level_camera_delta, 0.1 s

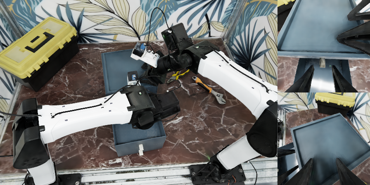R 15 541 440, -69 69 22, 25 -5 97, 60. L -17 585 348, -17 70 69, 97 1 23, 43. Camera 777, 0 83 55, 100 0 0

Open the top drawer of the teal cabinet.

R506529498494499492499 L503501519498504497501
